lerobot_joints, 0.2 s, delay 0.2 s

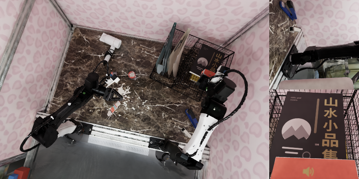R joints -17 90 96 -44 -5 -4, 432 -425 308, 75 -14 -64, -19 -98 -1, 81. L joints -23 81 49 3 73 -51, 239 29 233, -15 -98 -14, -20 -11 97, 78. Camera 159 -73 1068, 17 4 -98, 20 -98 0
{"right_j1.pos": -17.2, "right_j2.pos": 90.0, "right_j3.pos": 96.0, "right_j4.pos": -44.4, "right_j5.pos": -5.0, "right_j6.pos": -3.8, "right_grip.pos": 84, "left_j1.pos": -22.7, "left_j2.pos": 81.3, "left_j3.pos": 48.5, "left_j4.pos": 3.3, "left_j5.pos": 73.4, "left_j6.pos": -50.5, "left_grip.pos": 81}

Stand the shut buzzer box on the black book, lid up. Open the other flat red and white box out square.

{"right_j1.pos": -17.5, "right_j2.pos": 92.8, "right_j3.pos": 102.2, "right_j4.pos": -44.8, "right_j5.pos": -6.0, "right_j6.pos": -4.8, "right_grip.pos": 73, "left_j1.pos": -24.8, "left_j2.pos": 83.2, "left_j3.pos": 46.7, "left_j4.pos": 20.1, "left_j5.pos": 72.2, "left_j6.pos": -64.3, "left_grip.pos": 69}
